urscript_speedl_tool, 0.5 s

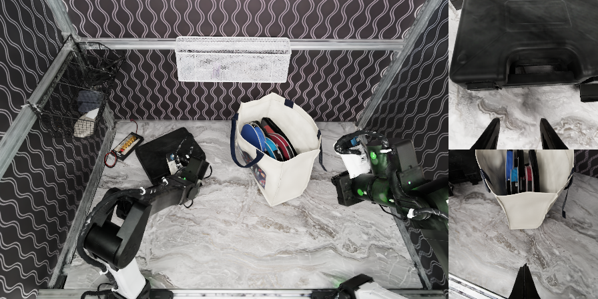R 284 556 343, -22 76 61, 94 0 34, 0. L -159 821 506, -33 72 61, 88 -1 48, 45. Camera 888, 1 78 62, 100 -1 0

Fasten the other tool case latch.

speedl(in_tool([0.000, 0.000, 0.000, 0.00, 0.00, 0.00]), a=5) # right
rq_move(253) # right
speedl(in_tool([-0.060, 0.156, 0.012, -0.14, 0.81, 0.18]), a=5) # left
rq_move(129) # left
